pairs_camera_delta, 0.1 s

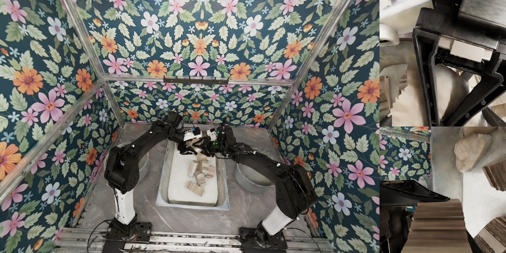R 39 110 804, -83 8 56, 47 66 59, 41. L 28 108 804, 78 47 42, -6 71 -70, 81. Camera 865, 1 -69 -72

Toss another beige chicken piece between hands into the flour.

R: position x=-2 y=-5 z=+3 rotation rx=+0.1 ry=+0.2 rz=+0.3 grip=-6 | L: position x=+0 y=-1 z=+0 grip=-1
